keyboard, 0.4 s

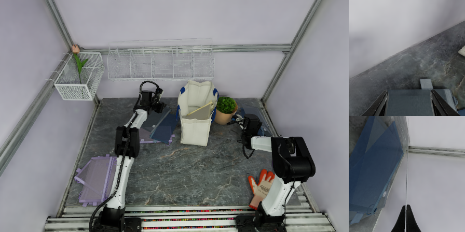R 457 789 596, 57 37 73, 21 -93 30, 3. L -85 857 799, 44 55 71, 85 1 -53, 58. Camera 900, 0 78 63, 100 0 0

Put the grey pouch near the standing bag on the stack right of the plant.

R> x3 L> d1 r1
